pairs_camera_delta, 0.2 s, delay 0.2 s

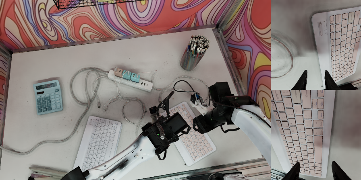R 275 147 729, -14 42 90, 89 -35 30, 57. L 127 187 717, 30 21 93, 90 -38 -20, 31. Camera 792, 0 -35 -94

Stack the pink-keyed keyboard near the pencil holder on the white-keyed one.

R: grip=+1 | L: position x=+25 y=+15 z=-6 rotation rx=+0.2 ry=+2.9 rz=-9.3 grip=-1
